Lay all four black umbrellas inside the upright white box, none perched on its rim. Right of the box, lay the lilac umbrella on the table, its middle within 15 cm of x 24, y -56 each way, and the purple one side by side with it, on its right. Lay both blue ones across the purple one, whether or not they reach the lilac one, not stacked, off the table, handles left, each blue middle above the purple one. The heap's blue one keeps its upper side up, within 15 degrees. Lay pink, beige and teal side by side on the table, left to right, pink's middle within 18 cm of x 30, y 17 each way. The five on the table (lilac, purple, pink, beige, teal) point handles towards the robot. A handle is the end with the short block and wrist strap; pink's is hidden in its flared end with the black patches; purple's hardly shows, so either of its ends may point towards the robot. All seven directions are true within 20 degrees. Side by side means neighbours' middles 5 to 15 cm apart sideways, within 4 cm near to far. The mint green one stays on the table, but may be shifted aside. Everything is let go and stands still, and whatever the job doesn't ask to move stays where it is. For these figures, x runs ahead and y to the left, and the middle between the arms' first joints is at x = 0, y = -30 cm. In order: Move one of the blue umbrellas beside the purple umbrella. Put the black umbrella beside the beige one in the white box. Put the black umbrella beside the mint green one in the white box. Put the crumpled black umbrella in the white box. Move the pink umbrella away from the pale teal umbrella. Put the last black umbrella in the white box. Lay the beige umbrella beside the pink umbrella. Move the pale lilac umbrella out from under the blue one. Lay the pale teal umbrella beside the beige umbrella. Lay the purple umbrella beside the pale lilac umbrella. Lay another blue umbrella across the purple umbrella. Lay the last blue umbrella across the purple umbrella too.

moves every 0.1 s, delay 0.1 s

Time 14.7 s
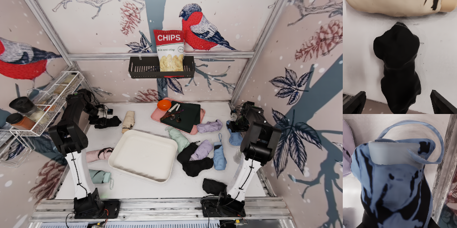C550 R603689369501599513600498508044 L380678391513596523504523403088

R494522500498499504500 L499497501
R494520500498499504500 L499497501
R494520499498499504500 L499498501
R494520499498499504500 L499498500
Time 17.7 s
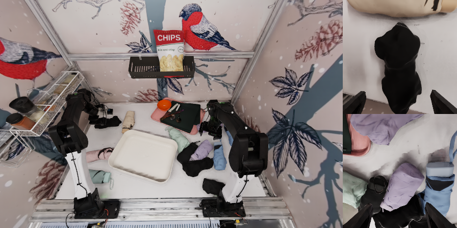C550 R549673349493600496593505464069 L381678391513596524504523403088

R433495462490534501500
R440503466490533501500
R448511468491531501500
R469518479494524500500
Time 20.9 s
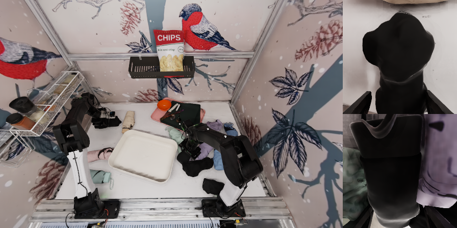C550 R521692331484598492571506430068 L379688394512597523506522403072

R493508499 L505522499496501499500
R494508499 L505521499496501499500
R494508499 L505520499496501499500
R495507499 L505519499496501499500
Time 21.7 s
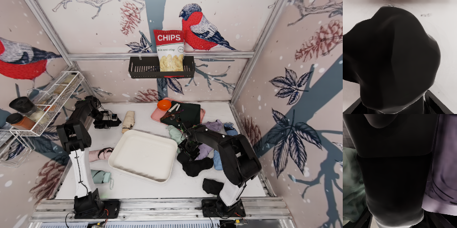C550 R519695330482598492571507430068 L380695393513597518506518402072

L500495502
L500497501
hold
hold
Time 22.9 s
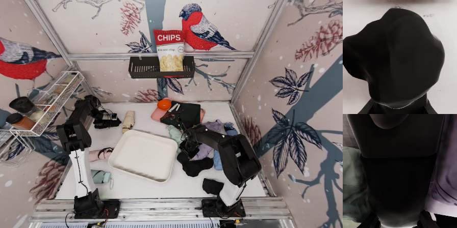C550 R519695331482598493571508431043 L380694394513597520506519402044

R505488501 L502486494
R508476503 L503471490
R514456508 L506447481
R518437513 L509423473
R511423511502497501490 L522413463503490501490
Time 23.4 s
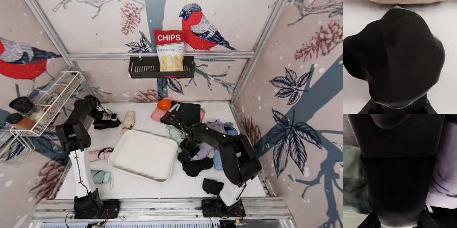C550 R520691332483598491572506430043 L381692391514598516506515401044

R502418502502494501490 L535413456505479502490
R477439484500486500490 L551436447505467502490
R455461468498481499490 L558460451506458502490
R441480459497478498490 L558481455507452502490
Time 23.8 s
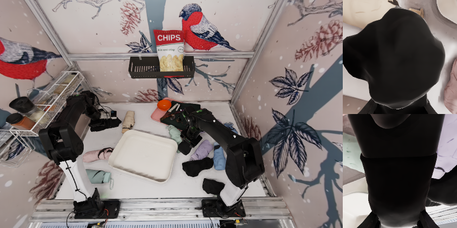C550 R517671336482598495576510436043 L394671372510598515523512403044

R437488462497479499490 L554489460507447503490
R438492471498482499490 L551487463509444504490
R437494475499483500490 L550483464511442504490
R443508479500486501490 L550486462511440503490
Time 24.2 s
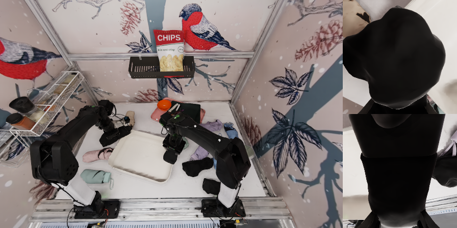C550 R495670323486598487591507458043 L416671353499599513559511420044

R451523480500488501490 L548492459511437502490
R472539489500494501490 L533518470509449502490
R485548498 L518541480508461501490
R494542504 L502549495508474501490
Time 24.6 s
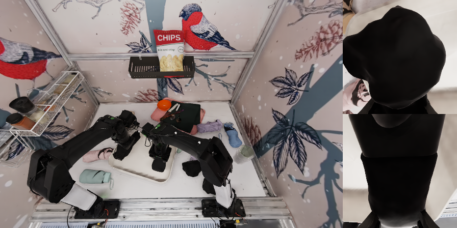C550 R482677316490598484596505472043 L434672339491599514586515450044

R494532507502502503490 L497543510510483501490
R491518509503501505507 L500527521512490500490
R491510509503501505500 L502517524512495499490
R494508507502501504500 L502510521510497499505
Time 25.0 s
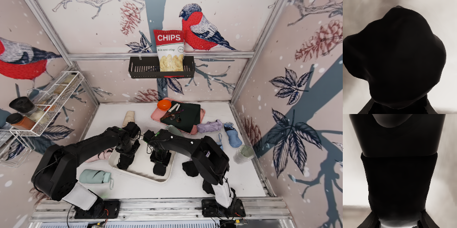C550 R482690315491598484596504473043 L433689333486599510593517468044

R496509506 L500509517508498500500
R498506504 L499505514507498501500
R499503503 L498502512506498501500
R499499504 L497499511505498502500
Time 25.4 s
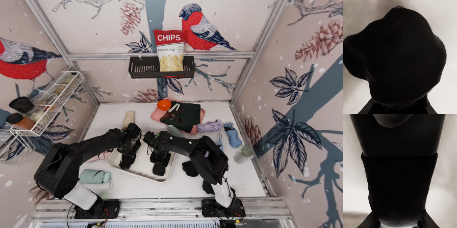C550 R481694316489598485596506473043 L434693335487598514594516470044

R499498503 L497499509505498502500
R499498503 L496499508504499502500
R499497503 L496498508504499502500
R500498503 L497499507503499502500
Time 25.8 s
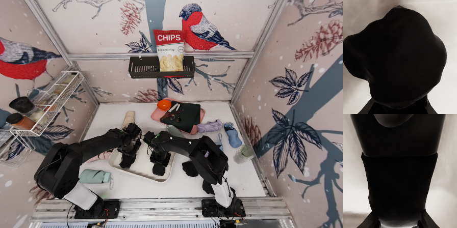C550 R480694316489598485596507473043 L434693336487598515594517471044

R500498503 L498499505503499501500
R500498502 L499499504
R499498501 L499499502
R499498500
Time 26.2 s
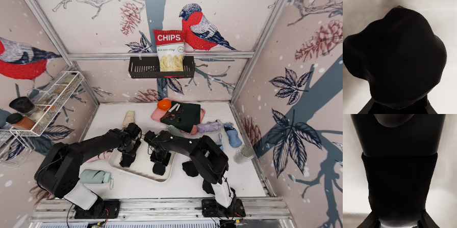C550 R481694317488598486596507472043 L434693338486597518594519472044

R499498500
R499498500
R499498500
R499498500
R499498500
R499498500
R499498500
R499498500
R499498500500500500523 L501498501500500500522
R499498501500500500523 L501498501500500500522
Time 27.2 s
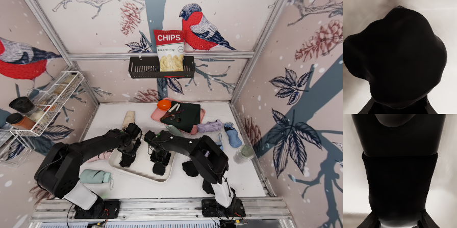C550 R481694317488598486596507472047 L434693337486597518594519472048

R499499501500500500515 L501498501500500500514
R502501499
R503502497 L500498501
R503502498 L501498501
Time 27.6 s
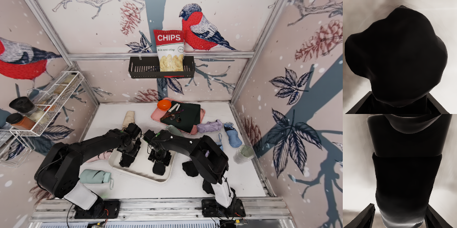C550 R480693318487598487596509472064 L434693338486597518594519472065

R503493498 L501484502
R502483498 L501470502
R501466499 L495449500
R500451501 L488437496
R511445500502505499500 L478452489500484502500
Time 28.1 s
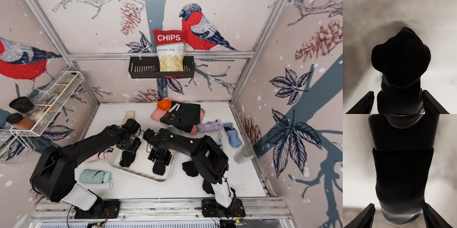C550 R480689318489598485596507472064 L435682341488597522595518474065

R524445497502510497500 L470472485502468504500
R544462495503520492500 L462495481503456505508
R557477497505529488500 L457504483505449505508
R568492499507536484500 L452505486508445504508
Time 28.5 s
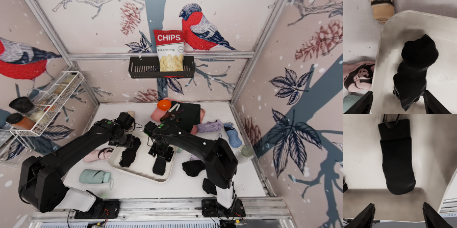C550 R485673317487599489592508462064 L428670340481595525598519501070

R572500499507538482500 L451506487510444504500
R571502502509539482500 L452505487511444505506
R571502503510540483500 L453506487511444505500
R571501503511540483505 L452506486511444505506
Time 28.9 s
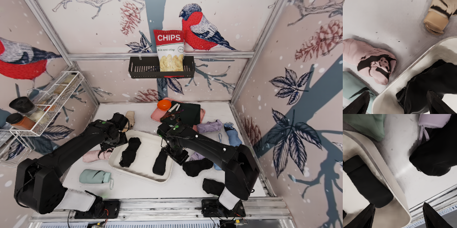C550 R505672316499600496572498431064 L415670338468592522582516554078

R572500502511540483505 L452506485510444505500
R569501501510539482500 L453508484509444505506
R568504500509538482500 L455510484508444505500
R555513500507530484500 L462516486507450505505
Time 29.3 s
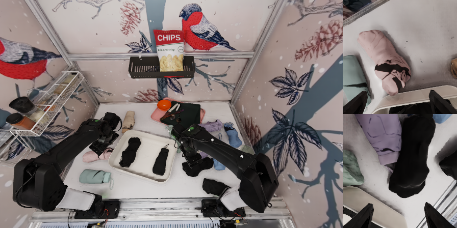C550 R525672316512599502539497408069 L401670336457589513540506591085

R543521499506521487500 L467519488507455505500
R527523500505512491500 L478525490504470504500
R515521503505506495500 L485530491500483503500
R507512506505502497500 L492526492497492503500
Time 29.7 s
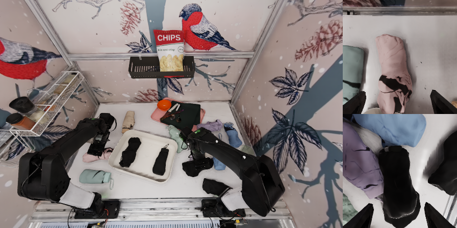C550 R537677315523597499518495402069 L393673335453588503502497600088

R505506506505501498500 L495520493496496502500
R505503505504500497500 L495513494496498502500
R507502502503500497500 L495511492495499502500
R507502501502500496500 L495511491494499502500
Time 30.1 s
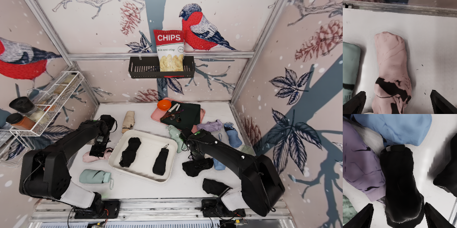C550 R537680316523597502516498401069 L392677335452588503495494600088

R507502501501500496500 L495510490493499502500
R506501501501500497500 L496509491494500502500
R504501501 L497506493495500501500
R503501500 L499502495497500501500
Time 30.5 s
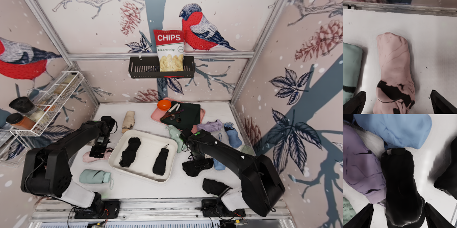C550 R538680316525597503516499401069 L391679334451587500494497600088

L499500498
L500500498
hold
hold
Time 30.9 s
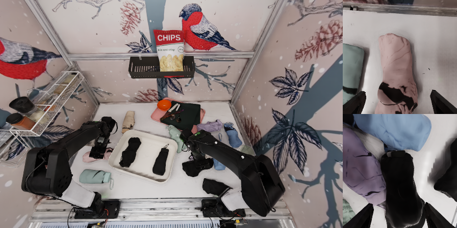C550 R538680316526597503516499401069 L390680333451587498494499600088

hold
hold
hold
hold
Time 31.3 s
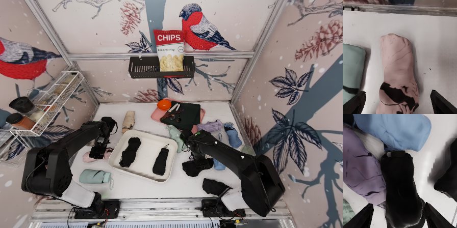C550 R538680316526597503516499401069 L390680333451587497494500600088

hold
R509504502500500500495 L497510500
R518508503500500500495 L493520500
R519517503 L490530499
R513522504 L487534502
R505526505501497500500 L488531506503502499500
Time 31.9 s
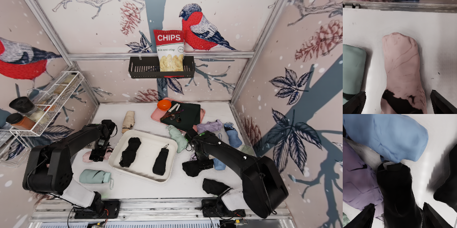C550 R544684316526596501513498401065 L388686330450587494493503600088

R502528507502497501500 L489528509504503499500
R501528507 L493518511505503499500
R502527507 L497510511505502500500
R500519507 L499503510504502500500
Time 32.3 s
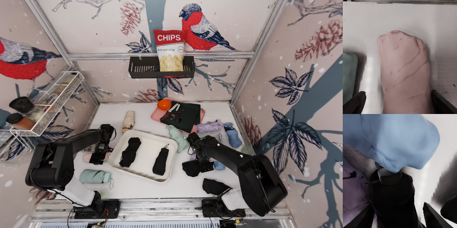C550 R546692316526597502514499401065 L385694330451587494494503600088

R498511507 L500502508503501500500
R497505506 L500502505
R498504505 L500501505
R499504503 L500500504
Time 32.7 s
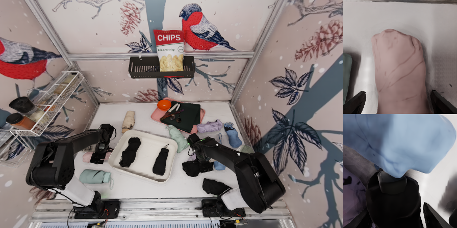C550 R546694316525597503515500401065 L385694331451587495494502600088

R499504503 L500500503
R499503502499499499460 L500500501501501500460
R499502502500499499460 L500500500500501500460
R499500501500500500460 L500500499500500500460
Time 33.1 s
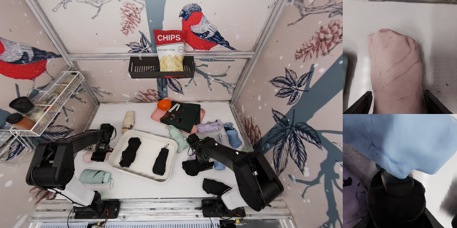C550 R546695317526597504516499401047 L385694333451587498495500600060

R500500500500501500460 L500500498499500500460
R500500500500501500460 L500500498500500500460
R499500500500501500460 L500500498500500500460
R499500500500500500460 L500500498500500500460
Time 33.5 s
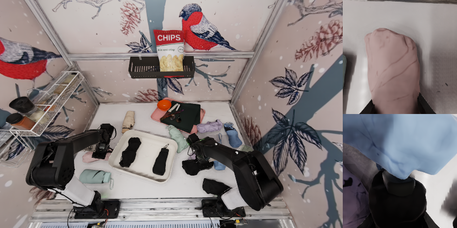C550 R546695317526597504516499401043 L385694333451587498495500600041

L500499498499500500460
R500485500 L500488499
R500471500 L500477499
R499446500 L498461505500501500490
